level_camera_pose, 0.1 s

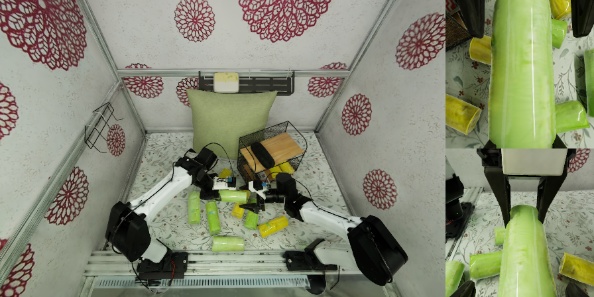R 84 725 326, -97 25 7, 7 0 100, 76. L -15 728 338, 48 88 -5, -8 -1 -100, 39. Camera 898, 0 78 63, 100 0 0
R521681332403525507507500600076 L496682334548588495492499400039

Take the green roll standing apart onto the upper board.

R520682332404526508508501600075 L496682334548588495492499400000
